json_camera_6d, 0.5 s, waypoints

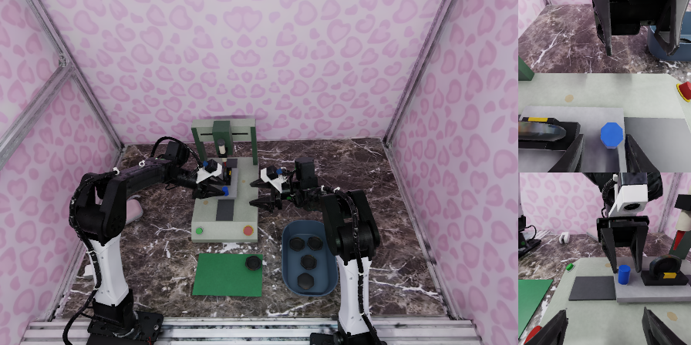R -17 69 933, -99 9 14, 2 -77 64, 68. L -129 54 980, 88 29 39, 1 79 -61, 39. Camera 898, -3 -62 -78
{"right": {"position": [-0.017, 0.069, 0.933], "rotation": [-0.168, -0.629, -0.759, 0.022, -0.772, 0.635], "gripper": 0.068}, "left": {"position": [-0.129, 0.054, 0.980], "rotation": [0.484, -0.536, -0.692, 0.012, 0.794, -0.607], "gripper": 0.039}}

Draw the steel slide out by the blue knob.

{"right": {"position": [-0.017, 0.069, 0.933], "rotation": [-0.167, -0.629, -0.759, 0.022, -0.772, 0.635], "gripper": 0.068}, "left": {"position": [-0.120, 0.063, 0.981], "rotation": [0.451, -0.566, -0.690, -0.002, 0.773, -0.634], "gripper": 0.040}}
